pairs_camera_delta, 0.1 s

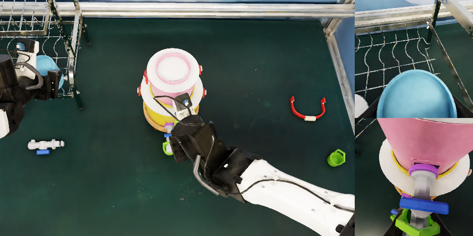R 12 22 808, -31 -38 87, 92 -35 17, 36. L -354 -122 888, 12 -50 86, 98 18 -3, 79. Camera 866, 5 -43 -90

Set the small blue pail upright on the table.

R: position x=+0 y=+2 z=+5 rotation rx=-0.9 ry=-0.2 rz=+0.6 grip=-15 | L: rotation rx=+0.0 ry=+0.1 rz=+0.0 grip=-15
